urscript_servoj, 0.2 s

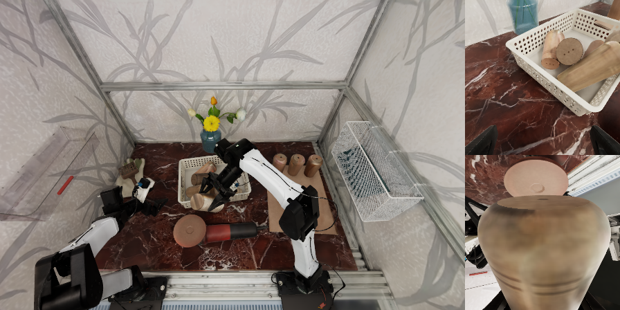R joints 38 115 116 -88 -56 94, 218 42 269, -48 68 -55, -81 -58 -1, 59. L joints 17 75 30 1 46 33, 329 274 127, 69 -55 -48, -62 -78 1, 95. Camera -91 -45 878, 64 -1 -76, -4 -100 -1
servoj([0.6624, 2.0097, 2.0290, -1.5309, -0.9832, 1.6432]) # right
rq_move(96) # right
servoj([0.2891, 1.3098, 0.5310, 0.0230, 0.7945, 0.5824]) # left
rq_move(0) # left

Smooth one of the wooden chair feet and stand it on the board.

servoj([0.5959, 1.8516, 1.9199, -1.5370, -0.8686, 1.6271]) # right
rq_move(204) # right
